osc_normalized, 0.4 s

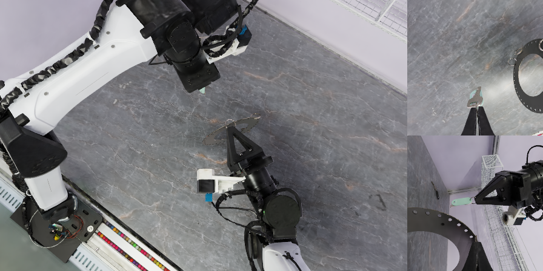R 345 61 171, 47 87 10, 7 -15 99, 2. L 398 178 199, 19 -11 -97, -48 -88 1, 2. Camera 169 7 769, 22 16 -96, 58 -81 0

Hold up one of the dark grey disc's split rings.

[0.000, 0.000, 0.000, 0.000, 0.000, 0.000, 1.00, -0.056, -0.193, -0.008, 0.007, 0.031, -0.021, 1.00]
